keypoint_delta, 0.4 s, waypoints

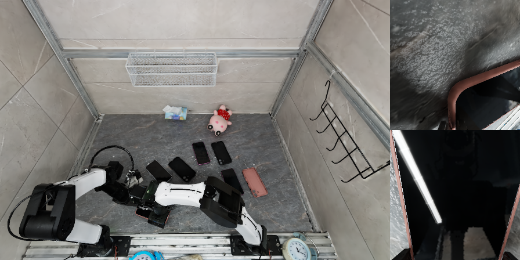R -134 863 232, 1 100 -1, 31 1 95, 72. L -267 866 279, 51 84 -19, 80 -54 -26, 10. Camera 888, 0 77 64, 100 0 0

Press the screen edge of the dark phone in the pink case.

R500499499502500504500500496 L500500500495503501502498498
